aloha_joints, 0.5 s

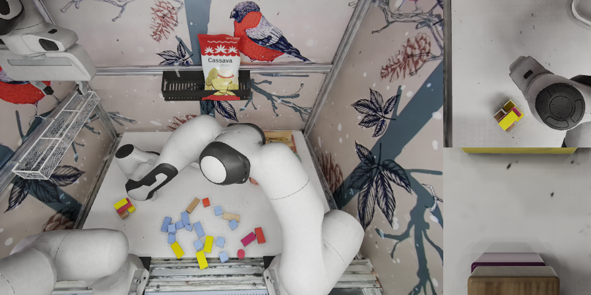R joints 39 50 25 -93 -28 137 -12, 337 290 46, 0 0 -100, 73 68 0, 60. L joints 2 -34 4 -116 2 80 52, 339 353 578, -3 0 -100, -1 -100 0, 78. Camera -120 -58 881, 65 0 -76, -1 -100 0
[0.042, -0.593, 0.065, -2.024, 0.040, 1.403, 0.899, 1.00, 0.683, 0.872, 0.428, -1.623, -0.481, 2.392, -0.203, 0.76]

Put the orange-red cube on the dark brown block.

[0.042, -0.593, 0.065, -2.024, 0.040, 1.403, 0.899, 1.00, 0.597, 0.684, 0.493, -1.777, -0.433, 2.356, -0.200, 0.69]
